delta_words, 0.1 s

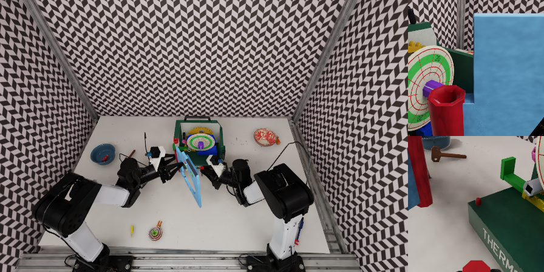R 1 782 457, -84 24 48, 49 2 87, 15. L -102 692 447, 88 -1 48, 47 -9 -88, 42. Camera 870, 0 77 64, 100 0 0

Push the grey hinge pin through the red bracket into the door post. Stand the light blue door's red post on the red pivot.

R tipaway 0 close 15 L right 13 down 12 away 2 tipaway 2 cw 3 tipleft 1 close 42
